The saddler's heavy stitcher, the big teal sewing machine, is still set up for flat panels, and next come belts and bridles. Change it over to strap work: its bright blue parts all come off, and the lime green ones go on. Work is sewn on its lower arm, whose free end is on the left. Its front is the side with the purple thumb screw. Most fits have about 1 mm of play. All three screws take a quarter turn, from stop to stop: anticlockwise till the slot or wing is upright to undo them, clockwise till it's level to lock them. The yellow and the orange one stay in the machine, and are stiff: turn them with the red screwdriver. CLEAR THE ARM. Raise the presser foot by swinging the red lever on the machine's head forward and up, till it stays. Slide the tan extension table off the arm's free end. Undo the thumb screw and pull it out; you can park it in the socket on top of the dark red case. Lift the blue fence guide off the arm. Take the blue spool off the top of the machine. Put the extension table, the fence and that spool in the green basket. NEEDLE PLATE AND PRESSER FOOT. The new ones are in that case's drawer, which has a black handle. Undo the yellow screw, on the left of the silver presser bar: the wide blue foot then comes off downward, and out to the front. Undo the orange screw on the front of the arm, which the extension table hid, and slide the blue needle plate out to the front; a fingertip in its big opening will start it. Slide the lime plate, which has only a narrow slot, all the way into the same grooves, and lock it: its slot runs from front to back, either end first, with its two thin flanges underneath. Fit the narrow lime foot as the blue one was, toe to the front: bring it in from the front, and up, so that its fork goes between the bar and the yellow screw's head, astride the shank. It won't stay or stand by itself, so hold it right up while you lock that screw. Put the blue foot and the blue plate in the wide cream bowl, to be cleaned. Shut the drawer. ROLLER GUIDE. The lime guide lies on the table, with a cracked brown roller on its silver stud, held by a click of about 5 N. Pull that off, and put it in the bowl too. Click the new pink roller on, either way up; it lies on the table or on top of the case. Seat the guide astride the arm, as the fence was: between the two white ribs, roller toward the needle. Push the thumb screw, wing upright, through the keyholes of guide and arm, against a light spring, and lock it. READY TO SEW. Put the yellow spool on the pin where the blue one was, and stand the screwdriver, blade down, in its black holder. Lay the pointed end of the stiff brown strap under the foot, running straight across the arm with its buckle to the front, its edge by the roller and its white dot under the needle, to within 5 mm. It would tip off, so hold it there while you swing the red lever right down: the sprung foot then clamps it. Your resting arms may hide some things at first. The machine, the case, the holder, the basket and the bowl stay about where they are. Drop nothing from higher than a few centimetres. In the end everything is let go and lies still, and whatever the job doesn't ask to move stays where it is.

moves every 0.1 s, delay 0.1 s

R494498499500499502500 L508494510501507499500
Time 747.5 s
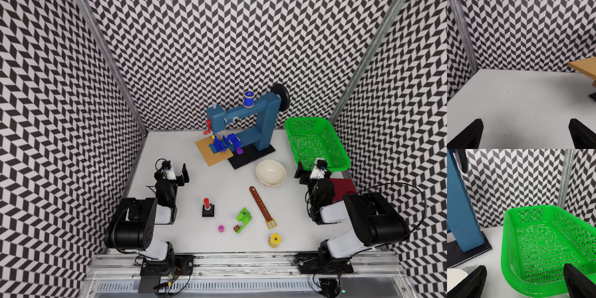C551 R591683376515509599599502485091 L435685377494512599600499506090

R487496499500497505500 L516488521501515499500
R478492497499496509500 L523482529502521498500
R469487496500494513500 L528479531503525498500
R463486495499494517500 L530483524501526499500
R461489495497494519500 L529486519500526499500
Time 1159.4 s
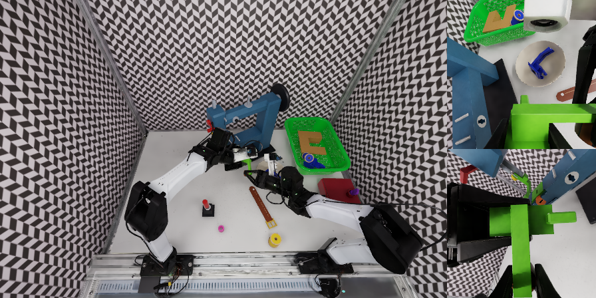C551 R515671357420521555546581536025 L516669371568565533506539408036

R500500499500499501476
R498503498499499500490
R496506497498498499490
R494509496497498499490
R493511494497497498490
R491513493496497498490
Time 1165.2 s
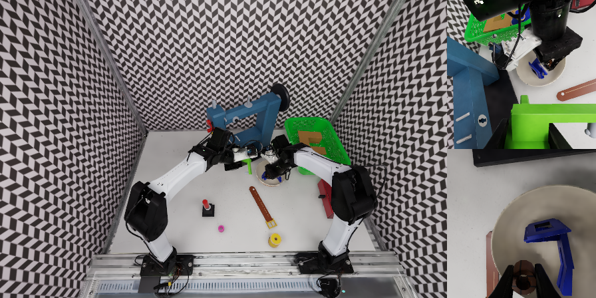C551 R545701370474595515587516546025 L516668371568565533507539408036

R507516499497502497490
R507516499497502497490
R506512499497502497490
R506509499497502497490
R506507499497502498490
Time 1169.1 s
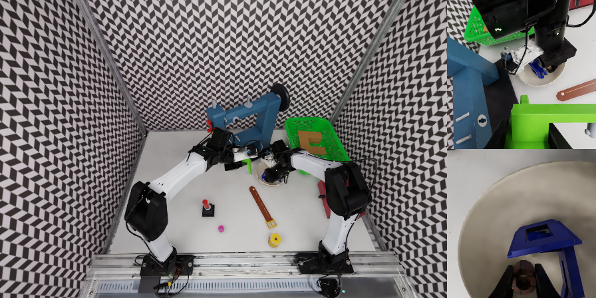C551 R547711370477597512588515545025 L516669371568566533506539408036

R500500500501500500514
R500500500501500500511
R500500500501500500510
R500498501
R500498501
R500498501
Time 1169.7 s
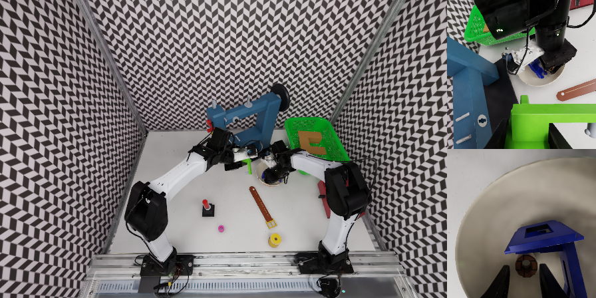C551 R547711370477597513588515545036 L516669371568566533506539408036

R503482498
R506465496
R503453485504499502500
R498444478509498505500
R494453467512496507500
R491471457511495507500
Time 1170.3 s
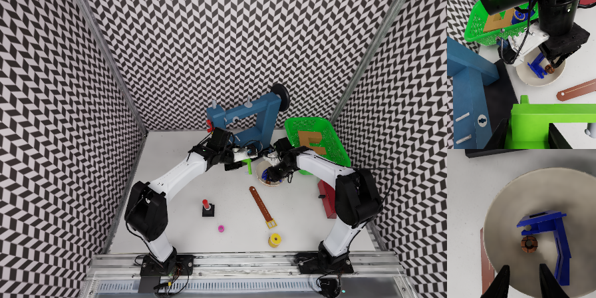C551 R549698365475595520587514546036 L516669371568566533506539408036

R487485454510495507500
R482491459511495508500
R479490465513496509500
R478489468515496510500
R483489483512498508500
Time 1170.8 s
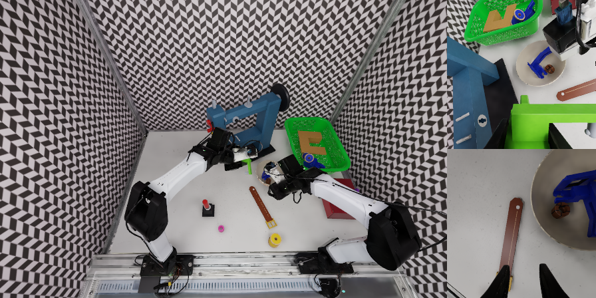C551 R544697344466590526581514557036 L516669371568566533506539408036

R479491487511498508500
R473494487512498508500
R467498478513495509500
R462497478514495510521
R459493487515496511521
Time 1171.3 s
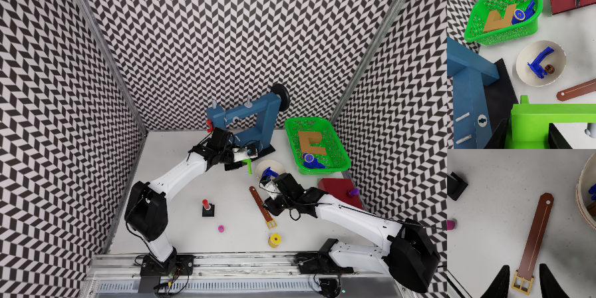C551 R536698333459586531575512565041 L516669371568566533506539408036

R456492491515497512511
R468490499511499510500
R468491497511500511500
R466493493511499511500
R460497484512496511500
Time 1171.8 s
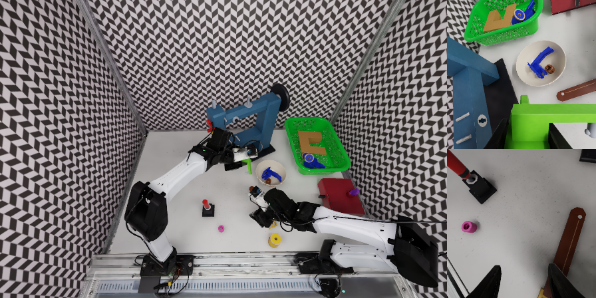C551 R522700325448577538567509574056 L516669371568566533506539408036

R469495491509498510500
R468492493510499511500
R465490491511499513500
R459494483513497513500
R469493489510498512500
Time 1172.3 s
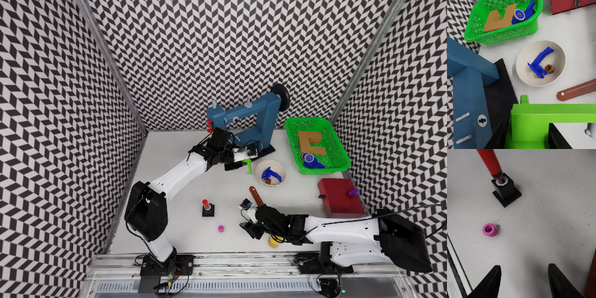C551 R510704316440570539558505581056 L516669371568566533506539408036

R469491493510500513500
R468488495509500514500
R467491492509500513500
R470492490508499512500
R477489496506501511500
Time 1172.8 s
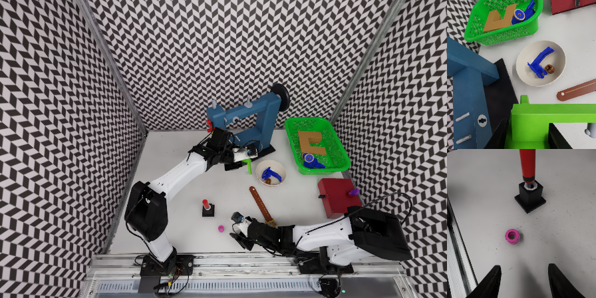C551 R501706310433562542553500585056 L516669371568566533506539408036

R481490502505502510500
R484493505504502508500
R485496505503502507500
R485496504502501506500
R485493504502501507500
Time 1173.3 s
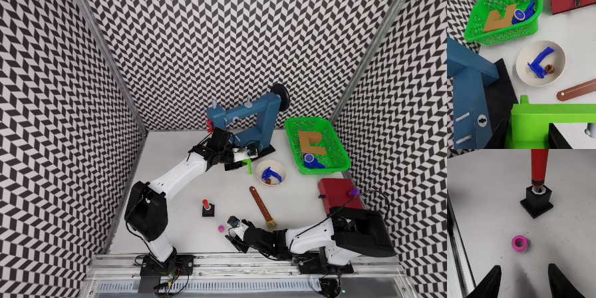C551 R497709310432558544554500584056 L516669371568566533506539408036

R484492504502500507500
R483492504503500507500
R484491504503500507500
R485488504502500507500
R486485504502501507500
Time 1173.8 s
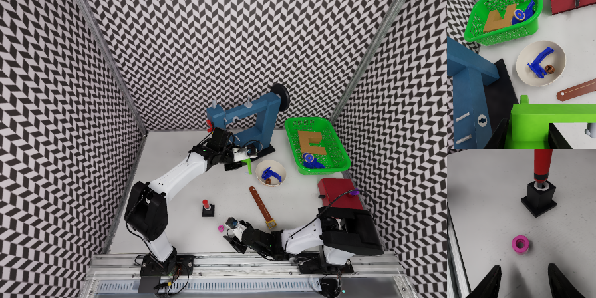C551 R496712310431558544554500584056 L516669371568566533506539408036

R487485504502501506500
R488486503502500506500
R489487504502501506500
R491489503502501505500
R494493502
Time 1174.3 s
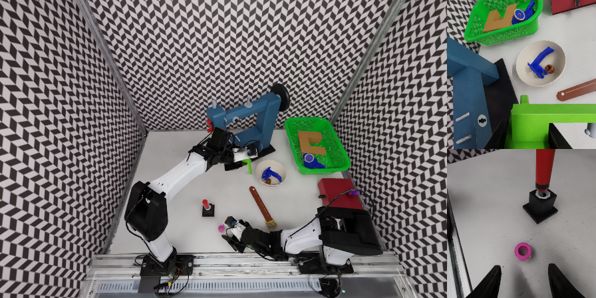C551 R494709311429555545554501584056 L516669371568566533506539408036

R497497501
hold
hold
hold
hold
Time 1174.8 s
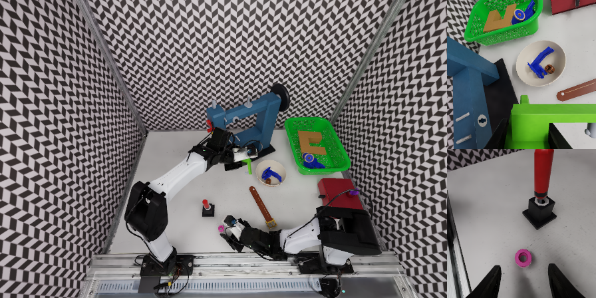C551 R493708311428552546555501584056 L516669371568566533506539408036

hold
R498505501499498499500
R495509502499497499500
R493510503499496499500
R494506502499497500500
R495503503
R494503502
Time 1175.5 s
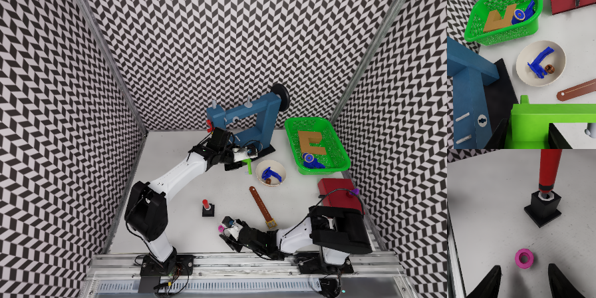C551 R491711312428554544553500585056 L516669371568566533506539408036

R494505503
R494507503
R494505503
R496502503
R497500502
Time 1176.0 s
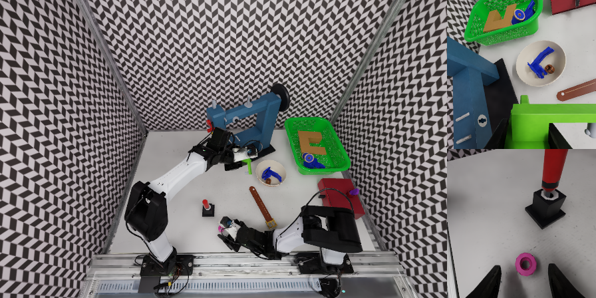C551 R489714312428554544552500585056 L516669371568566533506539408036

R498498502
R499499501
hold
R498503502
R497505502
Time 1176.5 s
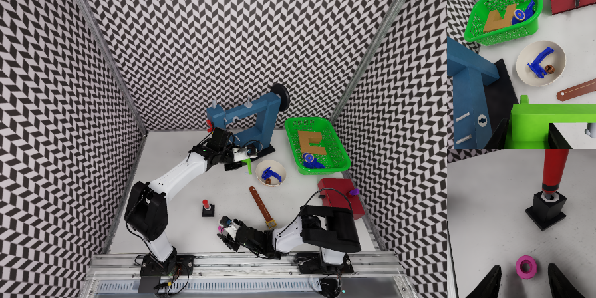C551 R489714313428553544552501585056 L516669371568566533506539408036

R496507502
R495507502499498500500
R494506503
R495504503
R497502501
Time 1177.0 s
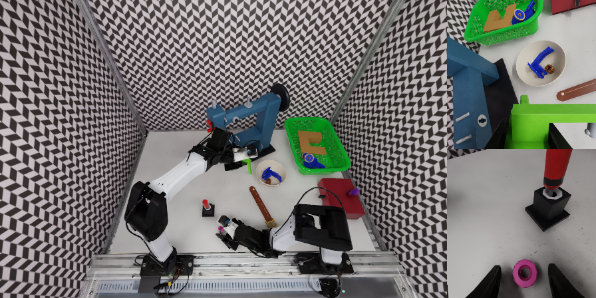C551 R487717314428554543551501586056 L516669371568566533506539408036

hold
hold
hold
hold
hold
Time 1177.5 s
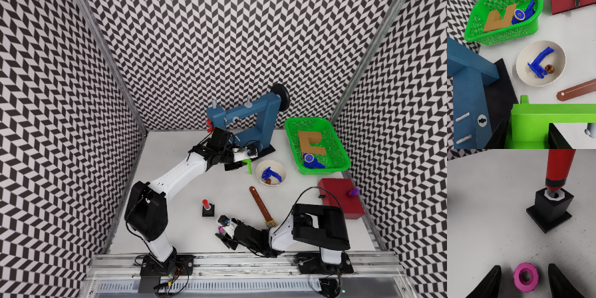C551 R487717314427554542551502586056 L516669371568566533506539408036

R500501500500500500460
R500501500500500500460
R501501500500500500463
R501500500500500500476
R501501500500500500476
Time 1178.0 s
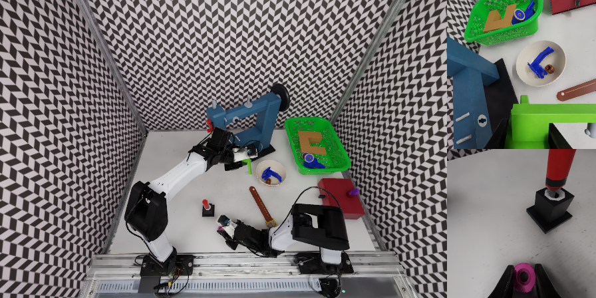C551 R487717314427554542551502586026 L516669371568566533506539408036

R501501499500500500476
R497492500501500501490
R494484501501500502490
R494473501
R495461501
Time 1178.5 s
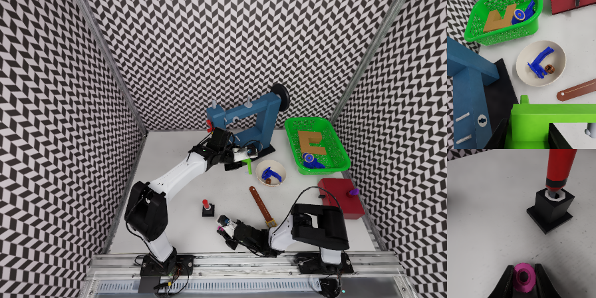C551 R486716314427554542550502586026 L516669371568566533506539408036

R498453500
R501454499
R503473499
R505490498499500497490
R505501499499500496490
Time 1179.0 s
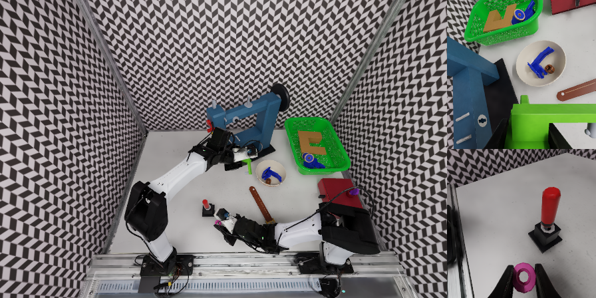C551 R484700315424549543550503586026 L516669371568566533506539408036

R504501499500500497490
R503498498
R502497498
R501496500
R501495501
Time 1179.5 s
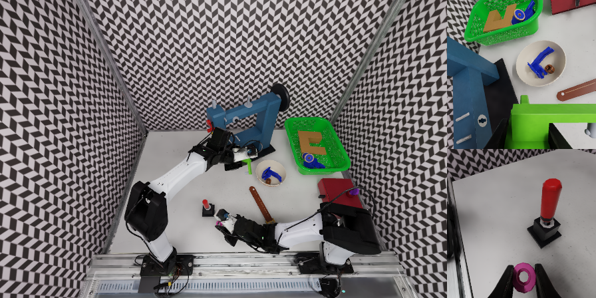C551 R486702315426552542550502586026 L516669371568566533506539408036

R500495501
R500497500
hold
hold
hold
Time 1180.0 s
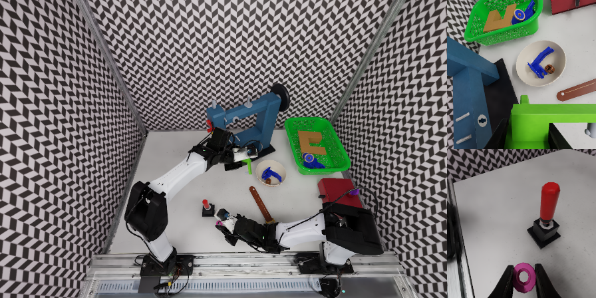C551 R486701315425552542550502586026 L516669371568566533506539408036

R502500498504500493490 L501505490492498499490
R503500496507499487490 L503510480485496498490
R505498493511498482490 L503514472478493498490
R507497493512497479490 L503517464473492497490
R512499494514497476490 L501518459470491498490
R516501495514497474490 L499519458469490499490
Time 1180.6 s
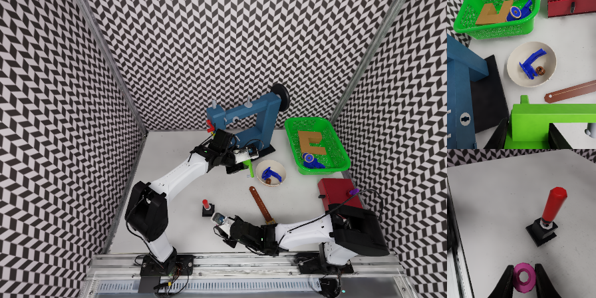C551 R486698312434558547547484587026 L517672365567570526515521403036

R520500495515497474490 L497515457469489499490
R522497495515496474490 L497513456470489500490
R523494496515496474490 L495511455470489500490
R523491497515495475490 L494509456470488501490
R524488498515495475490 L493508456470488502490
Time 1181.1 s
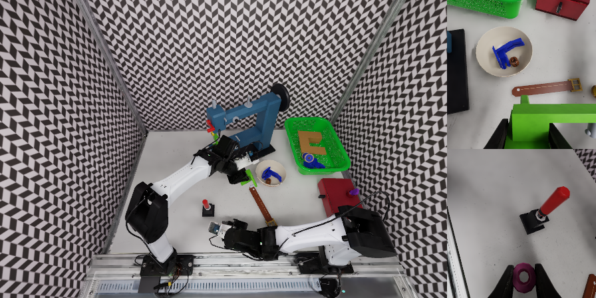C551 R490696310447566554535459584026 L518678355564575512527493404036

R526487498515495474490 L493507455471487503490
R527484498516494474490 L492508454471487503490
R527483498516494475490 L491507454471487504490
R529481499516493475490 L489506456471486505490
R529479500517493475490 L489506456471486506490
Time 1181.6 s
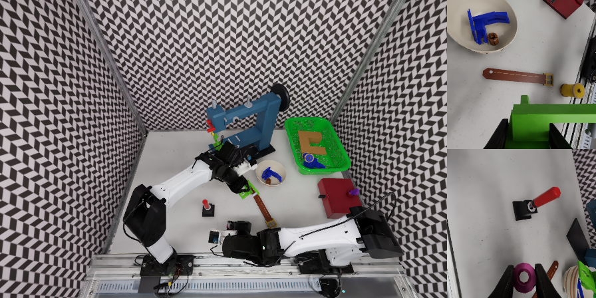C551 R498688308461568562512437576026 L516681342561579497543464417036

R530476500517493475490 L488506455471486507490
R530474500517493475490 L487505454471486508490
R530473501517493475490 L486504455472486509490
R531472502517493474490 L486503455472486509490
R529473503517493476490 L488502464478490507490
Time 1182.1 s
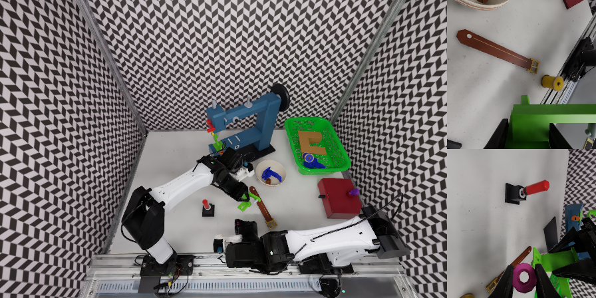C551 R505679307470564570489425565026 L514683332556581485558449437036

R527475503515493478490 L490501473485493505490
R524479504513494481490 L491500481490496503490
R519484508511496484490 L492499484493498502490
R515488511510497486490 L493498484494500502490
R511492510508498489490 L493498485494500502490
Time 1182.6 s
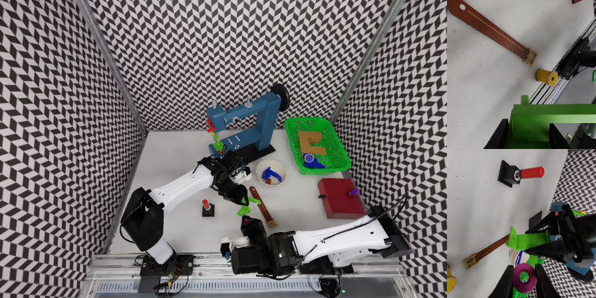C551 R512671308476559577468420551026 L513684327554581480564444448036

R507496510506499492490 L494499487495500501490
R505499510504499495490 L496500491497500501490
R503501511503500497490 L498501495
R502503510503500498490
R502507509503500497490
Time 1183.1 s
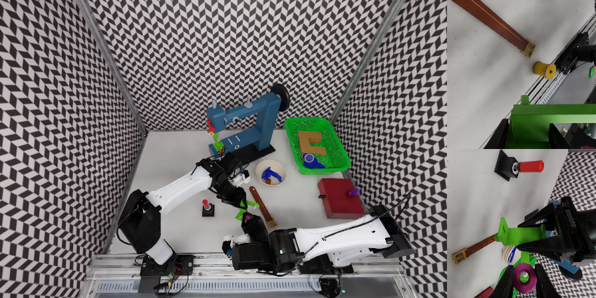C551 R512670310477557579464420548026 L511683324553581476565443450036

R503507507502500496490
R503505505502501497490
R503504503502501497490
R504504502502501497490
R504504502502501497490
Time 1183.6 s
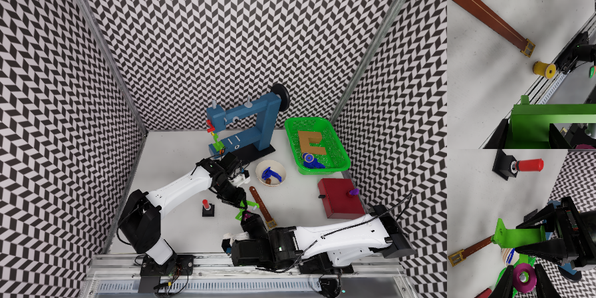C551 R512671312477557579463420547026 L511683324553581476565443450036

R504504502502501497490
R504505502501501497490
R503505502
R503504501
R502504501
R501503501
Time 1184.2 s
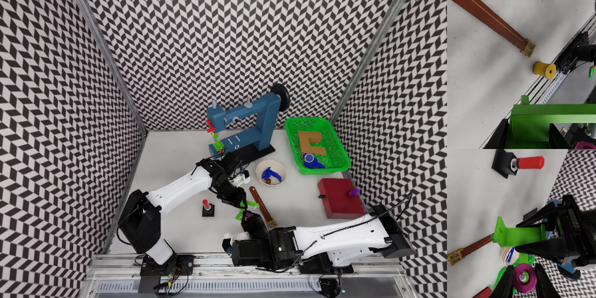C551 R513671312478556580462420546026 L511683324553581476565443450036

R501503501
hold
hold
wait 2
R502500502501500501490
R503501504502500501490
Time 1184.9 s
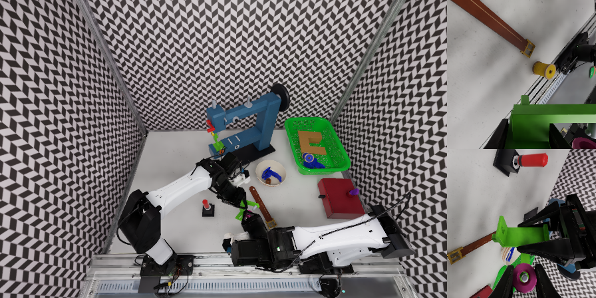C551 R513672312480557580461420546026 L511683324554581477565443450036

R504500505503500502490
R503496506503499503490
R502492507504499504490
R501491507504499505490
R499491505503499504490
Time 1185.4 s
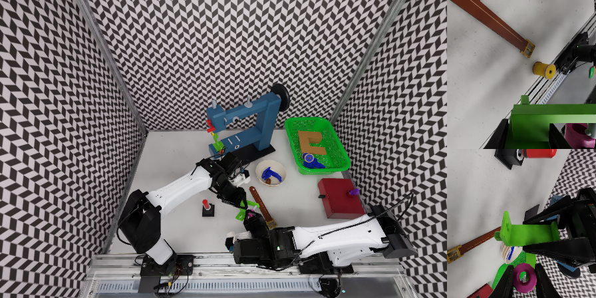C551 R516675315481554582460420544026 L512683324554581477565443450036

R498491503502499504490
R498491502501499503490
R499491501501499503490
R499492501501499503490
R499492501501499503490
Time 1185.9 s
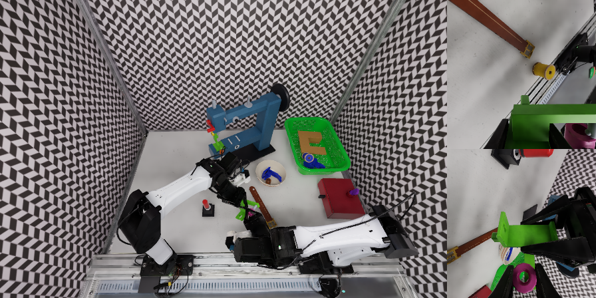C551 R515674315480554582461419543026 L512683324554581477565443450036

R499493501
R499496501
hold
hold
hold
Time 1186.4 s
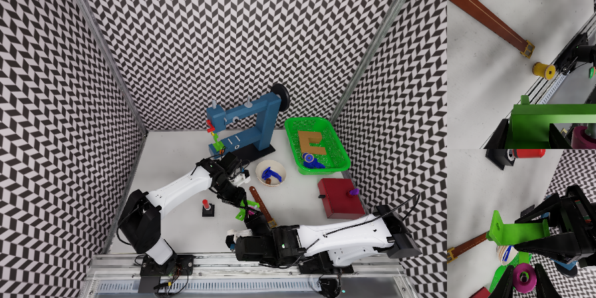C551 R515672316478552582462418542026 L512683324554581477565443450036

R501501500
R502501501
R503500502
R503500503
R502499503
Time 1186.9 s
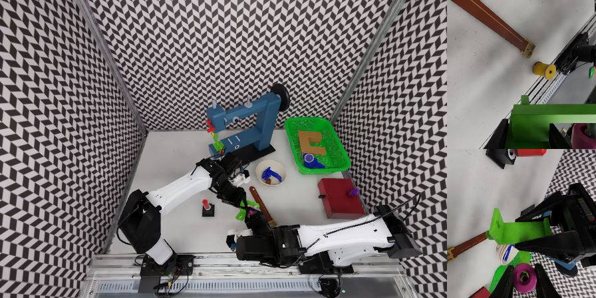C551 R516672316479552583462418542026 L511683324554581477565443450036

R502500503
R502501503
R502501502
R502501503
R503501503
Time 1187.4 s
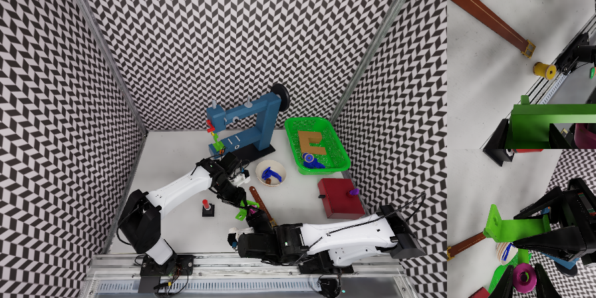C551 R517672317478552583463417542026 L511683324554581477565443450036

R504501505
R505502506
R507502508500501498490
R509502509 L499500497
R511503510501502496490 L499500496
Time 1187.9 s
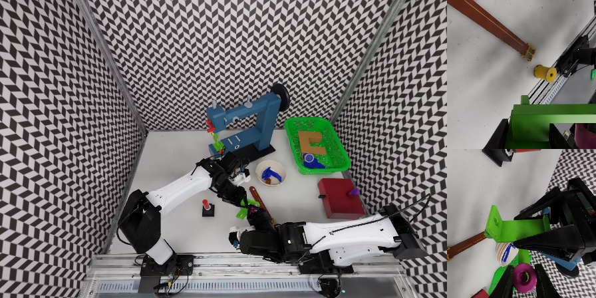C551 R517672318476552582463417542026 L512683326554581479565444449036

R514503511502504495490 L499500495
R516503511503505493490 L499500495497502500490
R518504512504506492490 L498500494497502501490
R519504513504506492490 L498500494497502501490
R521504514504506491490 L498500493497502501490
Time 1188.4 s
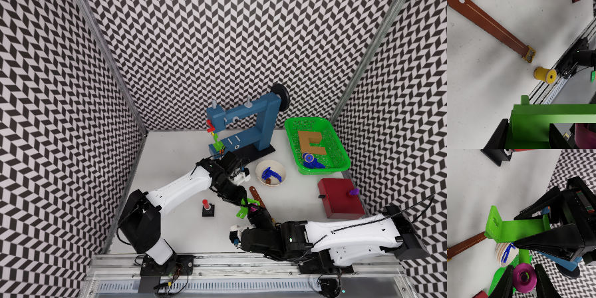C551 R518672319476552582464417542026 L512683326555581480565444450036

R523504515505507490490 L498500493497502501490
R523504514505507490490 L499500493497502500490
R519503510504505491490 L500499495
R518502510504505491490 L500499495
R518502510504505491490 L500499495
R518502510504505492490 L500500495
R518502510504505492490 L500499495
R518502510504505492490 L500499495
R518502510504505492490 L500499495
R518502510504505492490 L500499495
R514502507503504493490 L500499495
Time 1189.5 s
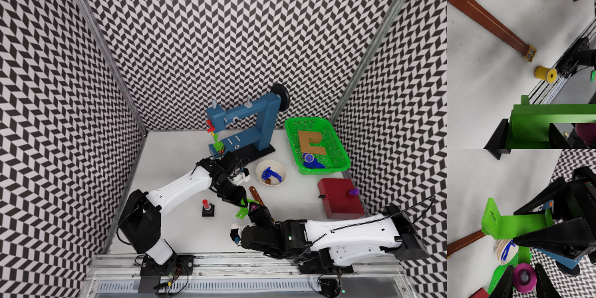C551 R519673321478552583463417542026 L512683326554581479566444450036

R511501504503503495490 L500499495
R508501503502502496490 L500499495
R508501503502502496490 L500499495
R506501501502501496490 L500500495
R504501500501501497490 L500499496
R502500499500500498490 L500499497
R500500499500500499490 L501499498
hold
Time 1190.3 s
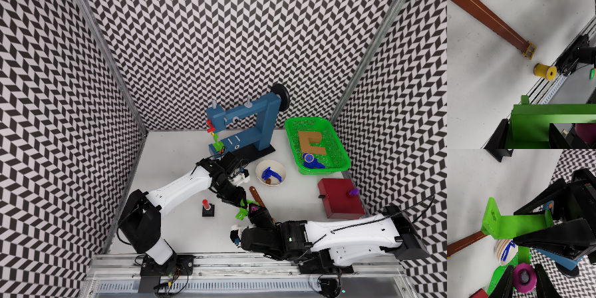C551 R518673320477552582462417542026 L511683325554581477566443451036

L502499500
L502499500
R502500501 L502499501
R502500501 L502499501
L502499501
L502499500
L502499500
L502499501
hold
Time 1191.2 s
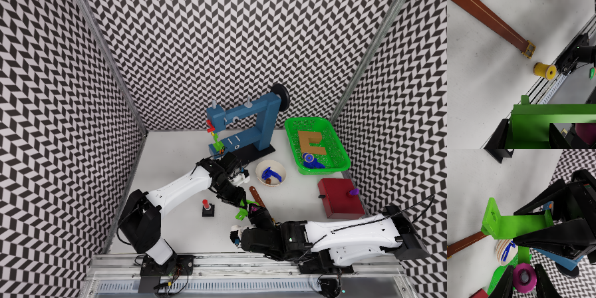C551 R519673319477552582463417542026 L511683324554581477565443450036

hold
R501501501500500499523
R501501501500500499523
R501497497500500499521
R497492490 L500501509503497501490
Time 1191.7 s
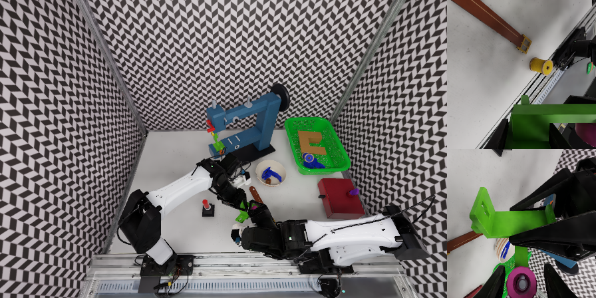C551 R521673321481552583461418542048 L512683321554579472562440450036

R496489486499498503500 L499502513504496502490
R495488483499498504500 L499502513504496502490
R497490483499499504500 L499502512504496502490
R499491483498499503500 L500501510503497501490
R501488478498499503500 L501501508502497500490
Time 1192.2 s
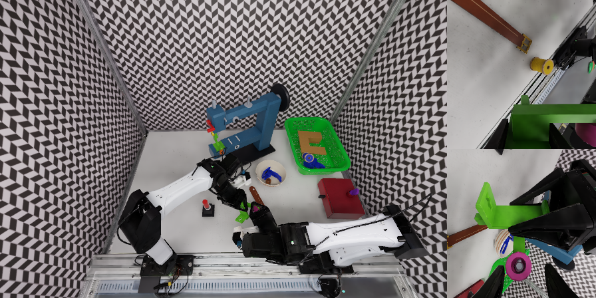C551 R521669317481551584460418541048 L511683322553581474564442449036

R502484473498499503500 L501500505
R501488478498499503500 L500500503
R502494487498500503500
R503500495
R500500495498500502500
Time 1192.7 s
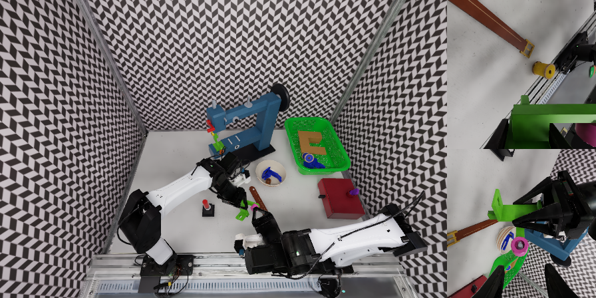C551 R522665311480551584460418541048 L512683324554581476565443450036

R498500495498500502500
R496500495498499503500
R495500495498499503500
R496500496498499502500
R496500497
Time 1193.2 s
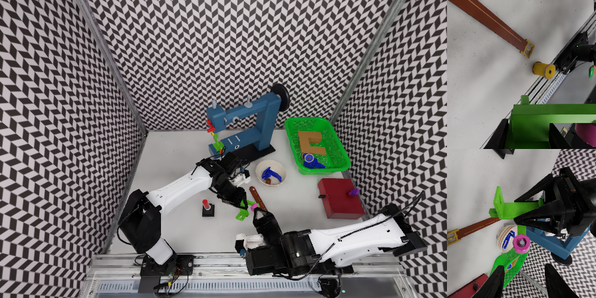C551 R523665310480551584461418541048 L512683324554581476565443450036

R497500498
R498501498
R499502498
R499502499
hold
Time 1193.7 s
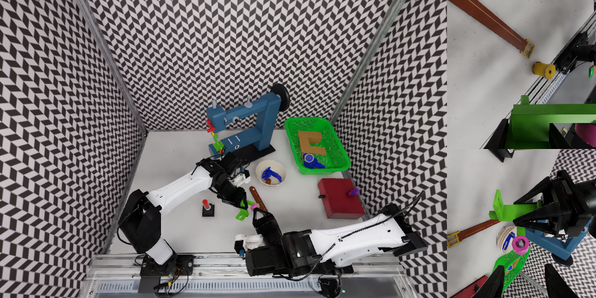C551 R522665310479552583462418542048 L512683324554581476565443450036

hold
hold
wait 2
L506498508502497494490
L512495518505493487490
L515491525507491481490
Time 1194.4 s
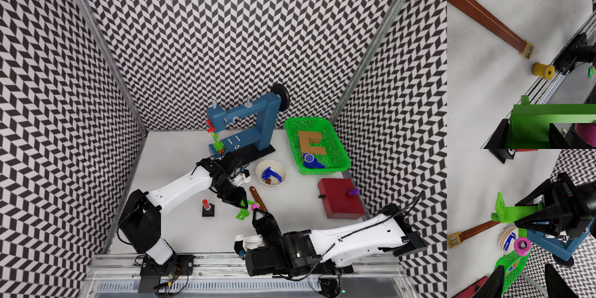C551 R522665310479552583462418543048 L513683326557579478564441451036

L517485526509491477490
R502499503495501505500 L518474526512492473490
R503499505490501511500 L519468525513493471490
R504498506485501516500 L516464524514494471490
R505497506483500519500 L514461523514495471490
